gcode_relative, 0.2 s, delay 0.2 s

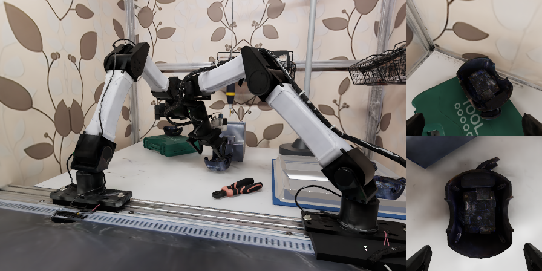R 317 60 67, 37 -19 -91, -49 -87 -2, 96. L 588 314 154, 78 35 -52, 40 -91 -1, 96. Camera -508 -114 287, 96 23 -18, 24 -97 0

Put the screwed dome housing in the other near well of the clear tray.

T1 G91 G1 X0.4 Y-0.1 Z-2.8 A0.2 B-0.1 C0.1 S96.9
T2 G91 G1 X0.0 Y0.0 Z0.0 A0.0 B0.0 C0.0 S97.0
